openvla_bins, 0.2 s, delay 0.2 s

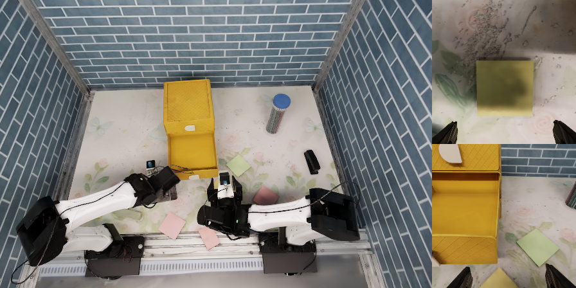R 24 131 904, -9 -66 75, 99 -10 4, 69. L -214 185 954, -6 17 98, 98 -17 9, 92. Camera 986, 0 -50 -87

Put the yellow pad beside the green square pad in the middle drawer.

128 128 128 128 128 128 190 128 130 134 128 129 130 255
